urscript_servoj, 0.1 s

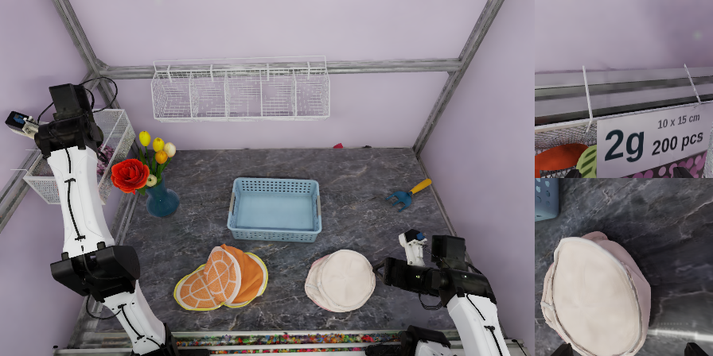R joints -14 44 33 -55 -28 2, 190 -272 116, 46 36 -81, -7 -90 -44, 65. L joints 18 110 137 -70 -36 -51, 405 539 390, 38 73 -56, 92 -24 30, 55. Camera -101 49 892, 63 0 -78, -2 -100 -1
servoj([-0.2371, 0.7722, 0.5781, -0.9621, -0.4882, 0.0397]) # right
rq_move(79) # right
servoj([0.3097, 1.9119, 2.3846, -1.2283, -0.6285, -0.8849]) # left
rq_move(105) # left

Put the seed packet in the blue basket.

servoj([-0.2249, 0.7819, 0.6102, -0.9233, -0.4421, 0.0864]) # right
servoj([0.3188, 1.9218, 2.3686, -1.2030, -0.6385, -0.8928]) # left
rq_move(102) # left
